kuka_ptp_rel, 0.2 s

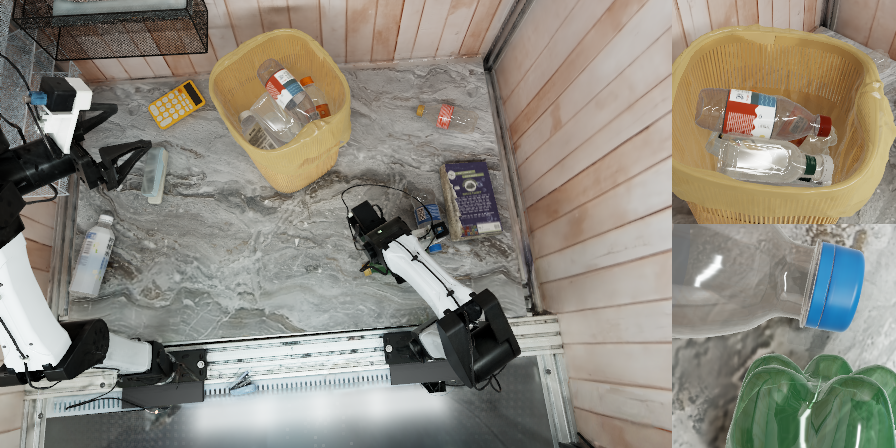R joints 27 82 47 -58 27 101, 216 -278 67, 15 -42 -90, -95 -30 -2, 91. L joints 1 98 140 -78 49 25, 350 187 488, 56 -73 -39, -78 -62 6, 80. Camera 21 -95 1075, 26 -2 -97, -8 -100 0

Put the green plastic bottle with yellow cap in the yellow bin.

R: PTP_REL {A1 -0.90, A2 0.76, A3 -2.20, A4 2.51, A5 -0.13, A6 -0.88}
R: GRIP(92.0)
L: GRIP(79.9)
